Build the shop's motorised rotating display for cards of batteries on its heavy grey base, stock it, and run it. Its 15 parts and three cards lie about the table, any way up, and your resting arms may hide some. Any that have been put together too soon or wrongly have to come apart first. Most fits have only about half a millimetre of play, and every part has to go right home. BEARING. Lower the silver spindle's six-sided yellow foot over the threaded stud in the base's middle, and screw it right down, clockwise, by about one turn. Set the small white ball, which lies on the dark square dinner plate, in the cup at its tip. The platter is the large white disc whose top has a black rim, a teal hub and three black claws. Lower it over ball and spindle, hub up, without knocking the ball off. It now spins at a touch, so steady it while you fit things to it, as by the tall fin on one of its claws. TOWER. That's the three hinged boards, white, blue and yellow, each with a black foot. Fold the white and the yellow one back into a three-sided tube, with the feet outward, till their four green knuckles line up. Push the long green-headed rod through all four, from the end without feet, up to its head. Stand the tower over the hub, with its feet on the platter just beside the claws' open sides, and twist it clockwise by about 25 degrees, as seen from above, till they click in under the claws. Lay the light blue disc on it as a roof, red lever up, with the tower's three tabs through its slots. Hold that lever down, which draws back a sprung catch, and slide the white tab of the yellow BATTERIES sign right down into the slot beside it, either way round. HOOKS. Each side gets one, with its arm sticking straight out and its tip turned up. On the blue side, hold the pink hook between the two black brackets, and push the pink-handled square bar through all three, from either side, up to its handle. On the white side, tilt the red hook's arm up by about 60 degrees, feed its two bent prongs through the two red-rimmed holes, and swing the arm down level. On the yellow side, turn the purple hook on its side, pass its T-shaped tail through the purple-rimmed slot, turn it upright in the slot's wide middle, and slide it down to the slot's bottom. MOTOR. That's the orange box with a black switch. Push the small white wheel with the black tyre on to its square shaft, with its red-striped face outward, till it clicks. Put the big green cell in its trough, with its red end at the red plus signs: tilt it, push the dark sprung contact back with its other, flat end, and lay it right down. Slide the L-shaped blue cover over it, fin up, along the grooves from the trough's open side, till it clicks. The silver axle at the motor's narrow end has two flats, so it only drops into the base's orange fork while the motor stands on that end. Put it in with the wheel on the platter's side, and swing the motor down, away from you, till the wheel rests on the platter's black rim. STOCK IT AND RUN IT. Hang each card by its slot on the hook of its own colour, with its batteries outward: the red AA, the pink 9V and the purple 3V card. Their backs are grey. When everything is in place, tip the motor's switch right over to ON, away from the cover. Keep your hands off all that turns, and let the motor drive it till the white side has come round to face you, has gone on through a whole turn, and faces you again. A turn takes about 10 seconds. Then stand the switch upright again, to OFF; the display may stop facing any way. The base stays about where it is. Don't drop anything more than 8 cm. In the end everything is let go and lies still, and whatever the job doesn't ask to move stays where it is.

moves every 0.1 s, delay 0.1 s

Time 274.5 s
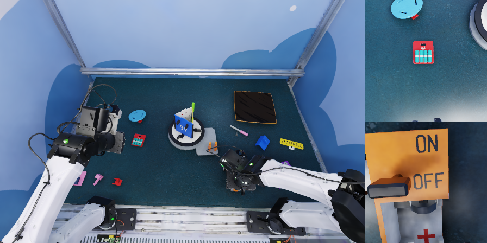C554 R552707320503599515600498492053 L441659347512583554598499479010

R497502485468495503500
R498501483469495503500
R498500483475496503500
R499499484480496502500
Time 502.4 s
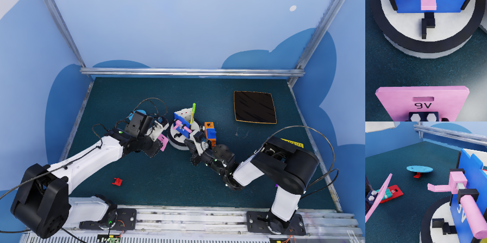C554 R500682356429517568569501572000 L475687356538585537573497431021

L518490525513498494490
L511493519510498495490
L506496515507498497490
L504499513505498497490
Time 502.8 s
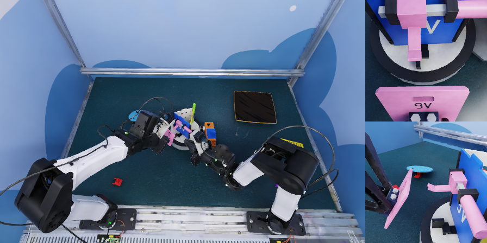C554 R500682356429517568569501572000 L481684360542579544572500430021

L503500511504498498490
L503500511504498498490
L502499510504498498490
L502498508504498498490
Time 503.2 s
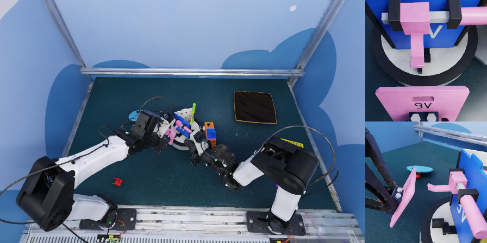C554 R500682356429517568569501572000 L481685361543579545572500431021

L501498505503499499490
L501499503
hold
hold
